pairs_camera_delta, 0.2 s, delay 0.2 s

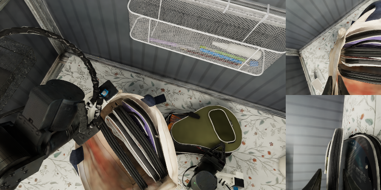R 284 197 674, 64 -62 45, 0 59 81, 36. L -124 32 464, 23 -24 94, 63 78 5, 8. Camera 779, 3 -40 -92

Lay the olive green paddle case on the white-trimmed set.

R: position x=-40 y=+24 z=-57 rotation rx=-13.4 ry=+1.9 rz=-2.9 grip=+6 | L: position x=+2 y=-2 z=-1 rotation rx=+0.4 ry=+0.2 rz=-0.1 grip=-8
